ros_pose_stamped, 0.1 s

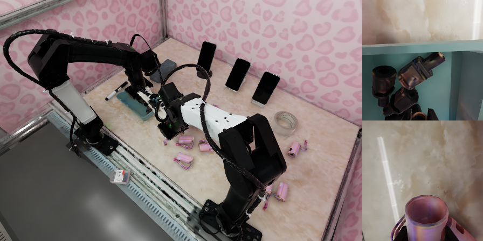R 155 32 82, 6 34 -94, 96 -27 -3, 31. L 239 232 61, 4 -2 -100, -97 25 -4, 13. Camera -169 -224 733, 49 31 -81, 53 -84 0
right_pose: {position: {x: 0.1552, y: 0.0321, z: 0.0816}, orientation: {x: -0.785, y: -0.593, z: -0.130, w: 0.121}}
right_gripper: {position: 0.0305}
left_pose: {position: {x: 0.2389, y: 0.2322, z: 0.0614}, orientation: {x: -0.612, y: 0.791, z: -0.019, w: 0.010}}
left_gripper: {position: 0.0132}

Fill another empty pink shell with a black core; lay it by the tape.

right_pose: {position: {x: 0.1696, y: 0.0396, z: 0.1032}, orientation: {x: -0.795, y: -0.548, z: -0.195, w: 0.174}}
right_gripper: {position: 0.0000}
left_pose: {position: {x: 0.2329, y: 0.2278, z: 0.0887}, orientation: {x: -0.657, y: 0.753, z: -0.040, w: 0.014}}
left_gripper: {position: 0.0000}
